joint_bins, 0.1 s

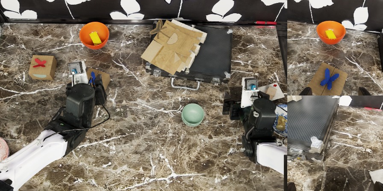R joints -1 89 23 40 -1 -6, 386 -306 72, 89 0 -45, 4 -100 8, 93. L joints -27 84 41 15 -26 -19, 400 181 152, 90 2 -43, 7 -99 11, 57. Camera -1 -3 939, 40 2 -92, 1 -100 -2

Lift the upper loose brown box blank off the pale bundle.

128 128 128 128 128 128 255 123 134 133 130 128 120 154
